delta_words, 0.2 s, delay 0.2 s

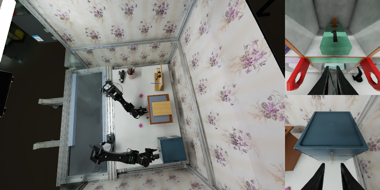R 114 1065 -211, 84 53 11, 13 0 -99, 35. L 48 1236 165, 92 37 9, 10 -1 -99, 17. Camera 1279, 0 96 27, 100 0 0

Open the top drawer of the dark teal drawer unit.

R right 0 open 1 L right 2 down 14 near 2 tipaway 1 cw 1 tipleft 1 close 1
